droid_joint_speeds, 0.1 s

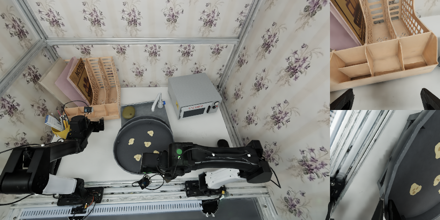R joints 84 71 70 -79 15 -40, 59 -88 192, 29 15 -94, 78 53 33, 5. L joints -3 83 27 29 -3 5, 385 291 106, 89 1 -45, -4 -99 -10, 88. Camera -151 -71 844, 62 -6 -78, -7 -100 2

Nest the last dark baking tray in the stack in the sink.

[0.00, -0.02, -0.15, 0.12, 0.01, 0.03, 1.00, 0.00, 0.00, 0.00, 0.00, 0.00, 0.00, 0.00]
